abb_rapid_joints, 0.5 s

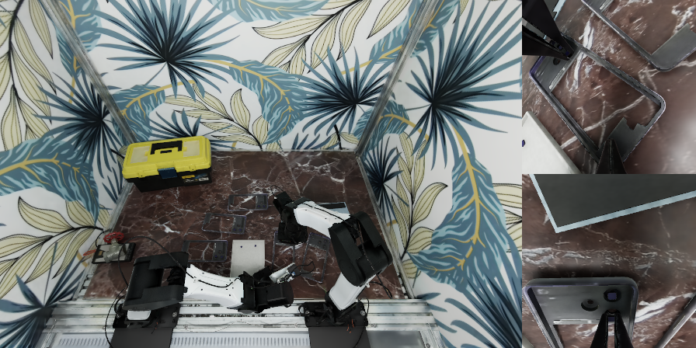R joints 27 96 55 -49 1 36, 239 -178 20, -2 -1 -100, -14 -99 1, 6. L joints -87 114 61 -7 -36 -13, 123 -119 19, 59 -37 -71, -77 -52 -37, 0. Camera -110 -61 878, 62 -1 -78, -1 -100 0
T_ROB_R: MoveAbsJ [27.4,96.3,54.5,-48.7,1.0,35.6], vmax, fine, tool0;
T_ROB_R: g_MoveTo 5.8;
T_ROB_L: MoveAbsJ [-86.9,114.1,61.0,-6.9,-35.8,-13.3], vmax, fine, tool0;
T_ROB_L: g_MoveTo 0.0;

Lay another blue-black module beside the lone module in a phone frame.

T_ROB_R: MoveAbsJ [27.4,95.9,54.5,-48.7,1.0,35.6], vmax, fine, tool0;
T_ROB_R: g_MoveTo 18.3;
T_ROB_L: MoveAbsJ [-86.8,114.2,61.2,-7.7,-35.1,-12.9], vmax, fine, tool0;
